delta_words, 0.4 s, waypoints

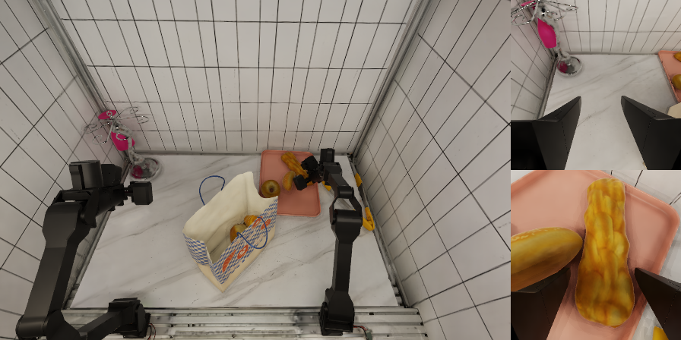R 241 889 715, -29 77 56, 85 -6 52, 78. L -371 595 431, 1 64 77, 100 -1 0, 48. Camera 915, 1 76 65, 100 -1 0

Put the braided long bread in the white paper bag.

R left 1 down 10 away 1 tipaway 0 open 1 L right 0 tipaway 0 open 1
